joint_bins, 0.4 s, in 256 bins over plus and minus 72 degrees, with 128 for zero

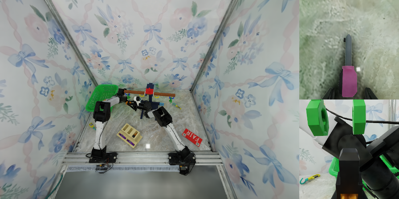R joints 35 150 93 79 -46 18, 430 145 156, 12 96 26, 99 -11 -5, 21. L joints -9 137 101 -16 -2 -1, 592 219 15, 61 -7 -79, -12 -99 -1, 39. Camera -121 -56 898, 63 0 -78, 0 -100 0

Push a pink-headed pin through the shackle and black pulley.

128 128 128 128 128 128 27 128 128 128 128 128 128 111
